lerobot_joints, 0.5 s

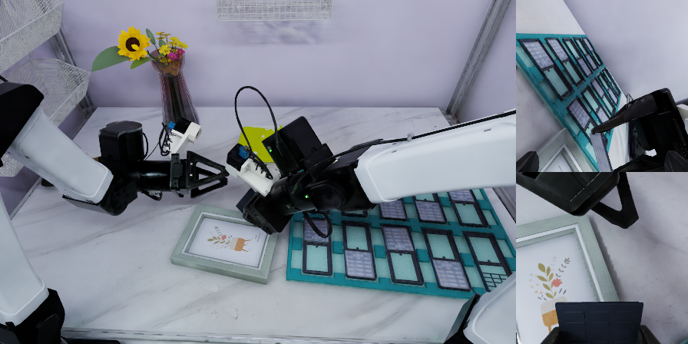R joints 49 87 46 -5 -2 -12, 255 1 94, 41 55 -73, 85 -51 10, 47. L joints -14 102 32 52 67 -38, 299 69 127, 13 -98 -11, -55 -17 82, 85. Camera -148 -32 558, 73 5 -68, 5 -100 -2
{"right_j1.pos": 49.3, "right_j2.pos": 86.7, "right_j3.pos": 45.8, "right_j4.pos": -5.2, "right_j5.pos": -2.1, "right_j6.pos": -11.8, "right_grip.pos": 49, "left_j1.pos": -13.5, "left_j2.pos": 102.4, "left_j3.pos": 32.0, "left_j4.pos": 52.1, "left_j5.pos": 67.4, "left_j6.pos": -37.9, "left_grip.pos": 89}

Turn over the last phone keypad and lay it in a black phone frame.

{"right_j1.pos": 38.3, "right_j2.pos": 87.1, "right_j3.pos": 34.2, "right_j4.pos": 27.4, "right_j5.pos": -25.8, "right_j6.pos": -33.8, "right_grip.pos": 46, "left_j1.pos": -14.9, "left_j2.pos": 112.6, "left_j3.pos": 35.5, "left_j4.pos": 75.2, "left_j5.pos": 74.9, "left_j6.pos": -43.9, "left_grip.pos": 90}
